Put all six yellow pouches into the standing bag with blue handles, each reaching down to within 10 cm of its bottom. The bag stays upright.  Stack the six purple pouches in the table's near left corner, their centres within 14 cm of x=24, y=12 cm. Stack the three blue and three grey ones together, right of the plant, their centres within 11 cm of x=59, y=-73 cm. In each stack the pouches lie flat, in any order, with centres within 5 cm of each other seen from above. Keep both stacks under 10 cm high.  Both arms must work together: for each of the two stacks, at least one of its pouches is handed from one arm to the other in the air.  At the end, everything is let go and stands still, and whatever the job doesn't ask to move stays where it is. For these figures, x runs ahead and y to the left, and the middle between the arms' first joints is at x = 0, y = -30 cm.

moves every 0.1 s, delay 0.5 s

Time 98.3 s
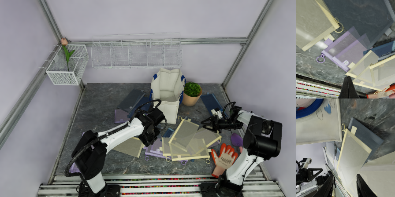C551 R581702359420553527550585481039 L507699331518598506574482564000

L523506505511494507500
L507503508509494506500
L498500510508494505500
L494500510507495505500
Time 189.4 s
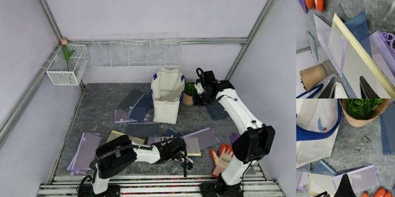C551 R569675375491593534599506510000 L548712330560567544444574464039

R534542474500473501500 L511483498503509490500
R531537476501475501500 L509485498502507491500
R527536478501477501500 L508486499501506492500
R518529484502481502500 L507487500501505492500
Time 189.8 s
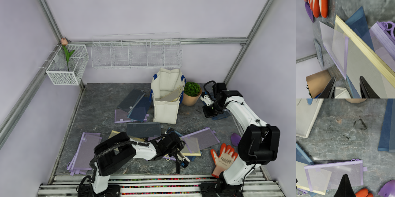C551 R586692367488597522595506530000 L548711332570562536444579474039

R511525487501484503500 L506488500501504493500
R503514493501488504500 L505490500501503495500
R497506496501492504500 L504492499501502496500
R493501498500495505500 L503494500
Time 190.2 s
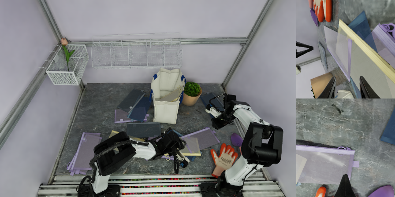C551 R599707357486598514587506548000 L549710331573559533445581478039

R492501496499497505500 L501497501
R492501495499498505500 L500498501
R492501495499499505500
R493501495498500505500
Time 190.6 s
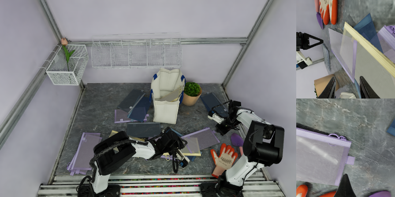C551 R606715354486598513581504559000 L550708331577555531448583480039

R495501495498500503500
R497500496
R499501497
R500501498
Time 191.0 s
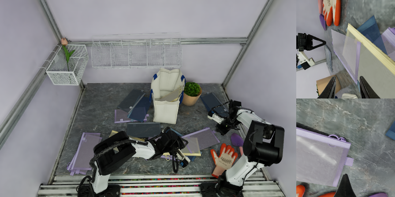C551 R605715355485598514579503562000 L551707331579554530450584481039

hold
hold
hold
hold
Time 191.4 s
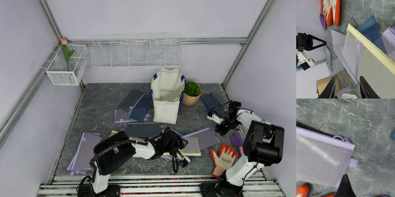C551 R604715354482597513578506562000 L551707331579554530450584481039

R501511498496501501500
R502523496492501502500
R502524496492501502500
R502516500495501502500
R502503505
R502500506
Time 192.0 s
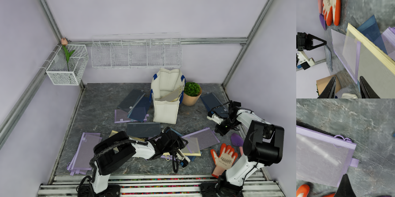C551 R604715353481597512578507562000 L551707331579554531450584481039

R502500506
R502499506
R502500506
R502500506
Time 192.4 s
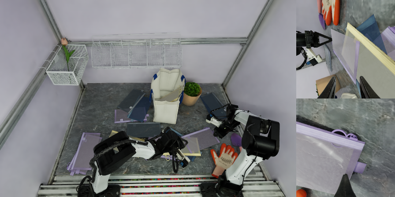C551 R604722351478598503578516560000 L551708331578554531449584481039

R502501505
R501502504500500499500
R501505503499500500500
R501508502
R500510499
R499512497
R499511497
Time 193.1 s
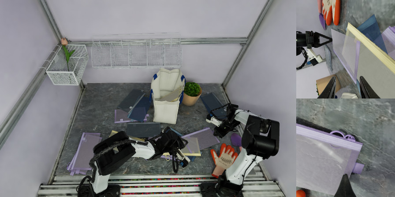C551 R604722352478597503579516560000 L551707331578554531450584481039

R499511496
R499511496
R499511496
R498511496
